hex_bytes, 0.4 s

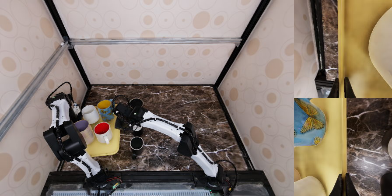R -157 732 383, -47 86 22, 88 48 0, 7. L -422 742 382, -6 100 -6, 99 7 11, 8. Camera 880, 0 77 64, 100 -1 0

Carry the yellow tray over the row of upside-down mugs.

70F836A2A7F37C37FDFFF7AD74FA527F57E57EEFFF
